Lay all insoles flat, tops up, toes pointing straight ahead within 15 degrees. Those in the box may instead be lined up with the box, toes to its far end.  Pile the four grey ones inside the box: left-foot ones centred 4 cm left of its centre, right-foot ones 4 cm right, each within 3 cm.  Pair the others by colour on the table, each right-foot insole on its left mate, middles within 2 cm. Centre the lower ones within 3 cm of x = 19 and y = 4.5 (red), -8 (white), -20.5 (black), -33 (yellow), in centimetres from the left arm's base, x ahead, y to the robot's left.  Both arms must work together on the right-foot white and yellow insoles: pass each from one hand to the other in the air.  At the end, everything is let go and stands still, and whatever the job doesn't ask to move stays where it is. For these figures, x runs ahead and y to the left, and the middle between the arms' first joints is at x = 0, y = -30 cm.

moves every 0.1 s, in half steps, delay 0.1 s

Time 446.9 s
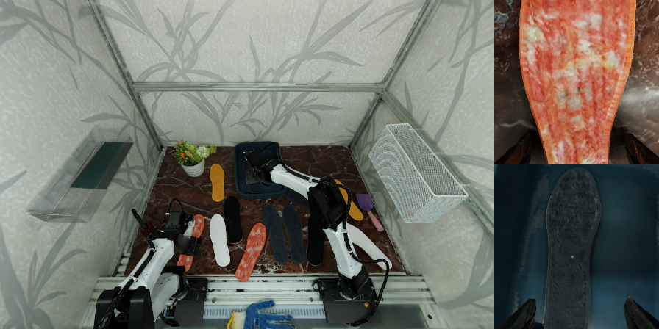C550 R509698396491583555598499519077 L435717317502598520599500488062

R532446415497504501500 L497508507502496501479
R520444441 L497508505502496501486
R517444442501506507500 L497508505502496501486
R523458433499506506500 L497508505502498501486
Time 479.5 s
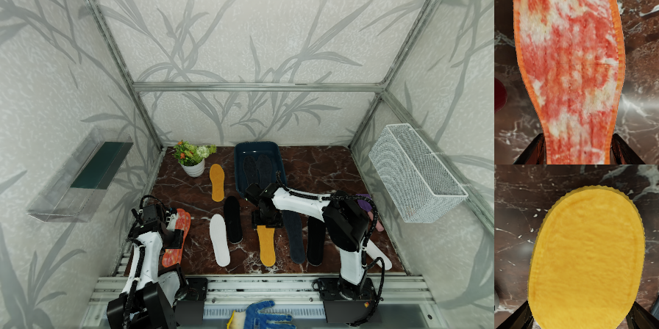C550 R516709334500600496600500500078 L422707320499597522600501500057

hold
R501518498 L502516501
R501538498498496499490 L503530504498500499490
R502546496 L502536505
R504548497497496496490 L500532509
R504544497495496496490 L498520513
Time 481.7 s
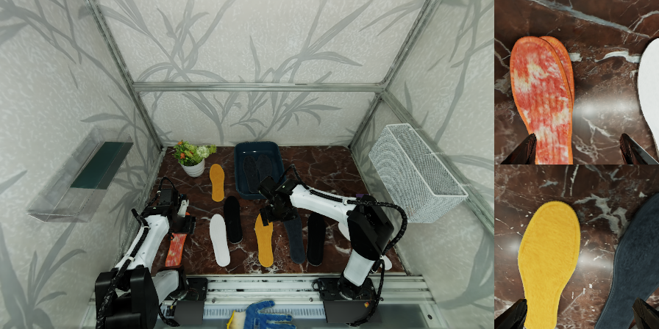C550 R530700338497600507597501524093 L433701334503597524600498495072

R554476550526466506500 L523486591527488504500
R547482545524468505500 L521488586527490504500
R546482547526468506491 L523486595531488504510
R546484548529464509491 L524484602536486504510
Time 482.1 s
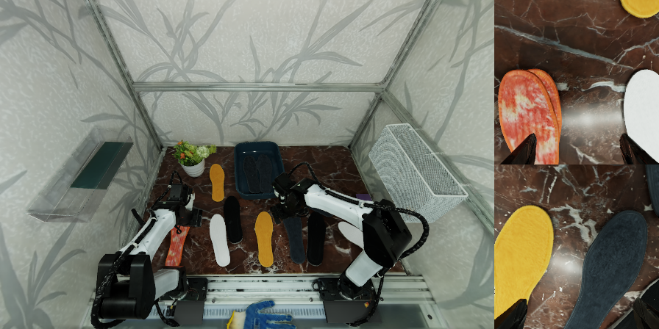C550 R539699344493599515592501539087 L438702344502594533600498497079

R541484544526468510495 L522484593534488503505
R541484548525466512500 L524484598537486502500
R538484551526462515500 L525482605541486502500
R532488544523466513500 L524486594536486504500
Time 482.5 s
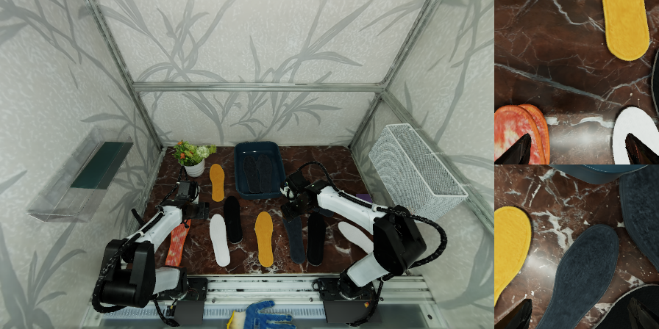C550 R547699349488597522587500550084 L442703354501590544600499500081

R534490545524464514500 L525488596536486504500
R535490548525460517500 L527486602539484503500
R528488542523464517500 L522484593537486502500
R537490547523462517500 L525480601537484502500
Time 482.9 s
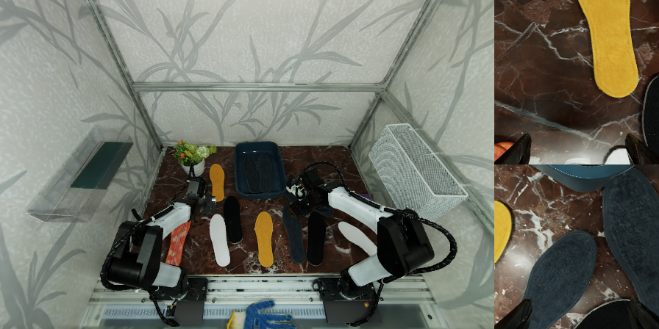C550 R556701354480595525580501560084 L447706364499585553600500503081

R537492549524458518500 L528476609539484503500
R529496541523462517500 L527476602535486501500
R537508542521462517500 L527480597532486502500
R533516538516460517500 L523480591528486502500
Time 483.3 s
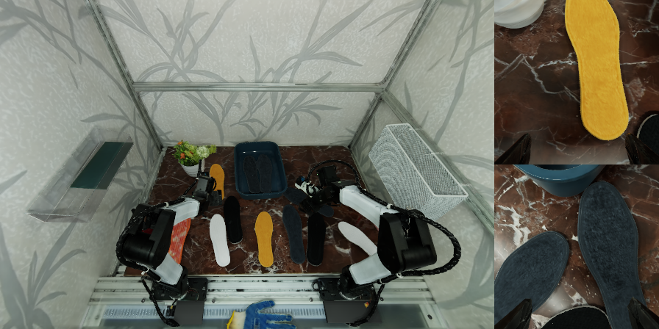C550 R563701360470591530570500571084 L451707375496578562600500507081

R527516535515464516500 L522482584524488500500
R526512534515470514500 L519486571520490501500
R516502536518474513500 L513488557515492501500
R513498537518478513500 L513490551513494502500
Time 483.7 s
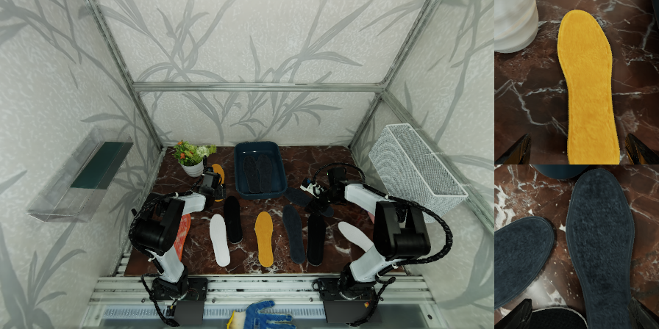C550 R569707362462589526561502580084 L455708384494574567600499509081

R511496536516482512500 L512492544510494503500
R509494531515484511500 L509492537510494503500
R507492528513488511500 L509494533508494502500
R506494525511490510500 L506496529508494502500
